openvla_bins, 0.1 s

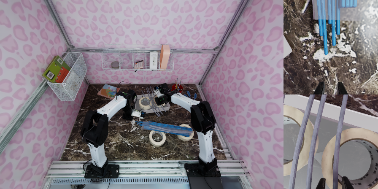R 136 58 996, -24 21 95, 89 -34 30, 21. L -76 175 859, 14 66 74, -18 75 -63, 18. Camera 871, 0 -64 -77

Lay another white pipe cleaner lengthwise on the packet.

128 128 128 128 128 128 58 128 128 128 128 128 128 50
